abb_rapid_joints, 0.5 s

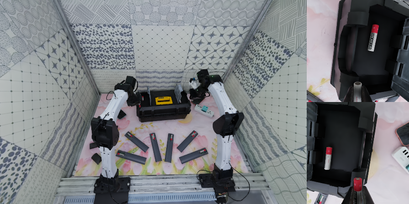R joints 6 126 139 -81 -8 -4, 486 -224 219, 32 19 -93, 22 -97 -12, 9. L joints -15 115 115 -65 10 -32, 460 159 204, 34 -29 -89, 21 -90 38, 9. Camera -112 91 877, 65 -4 -76, -4 -100 2
T_ROB_R: MoveAbsJ [5.9,126.2,138.5,-81.3,-8.2,-4.0], vmax, fine, tool0;
T_ROB_R: g_MoveTo 9.5;
T_ROB_L: MoveAbsJ [-14.5,115.2,115.3,-65.2,10.4,-32.4], vmax, fine, tool0;
T_ROB_L: g_MoveTo 9.2;

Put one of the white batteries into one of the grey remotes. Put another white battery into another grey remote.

T_ROB_R: MoveAbsJ [3.0,101.1,106.0,-83.1,-12.6,-39.0], vmax, fine, tool0;
T_ROB_R: g_MoveTo 3.7;
T_ROB_L: MoveAbsJ [-23.9,87.3,87.0,-61.6,-11.6,-53.1], vmax, fine, tool0;
T_ROB_L: g_MoveTo 4.8;
